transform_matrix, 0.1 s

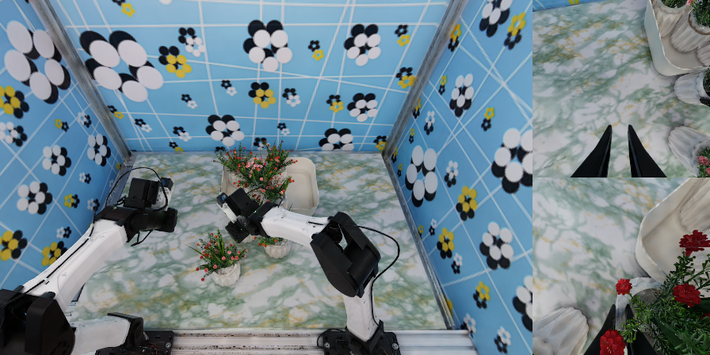R 330 51 80, 37 39 -84, 73 -68 0, 12. L 321 247 153, 53 -9 -84, -17 -99 -1, 23. Camera -121 -57 882, 64 1 -77, 1 -100 -1
right matrix: 0.576 0.729 0.370 0.330 0.615 -0.685 0.392 0.051 0.539 0.001 -0.842 0.080; gripper: 0.012
left matrix: 0.831 -0.171 0.530 0.321 -0.147 -0.985 -0.087 0.247 0.537 -0.006 -0.844 0.153; gripper: 0.023

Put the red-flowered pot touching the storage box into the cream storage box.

right matrix: 0.571 0.732 0.370 0.330 0.616 -0.681 0.396 0.051 0.542 0.002 -0.840 0.094; gripper: 0.000
left matrix: 0.831 -0.171 0.529 0.321 -0.147 -0.985 -0.087 0.247 0.536 -0.006 -0.844 0.153
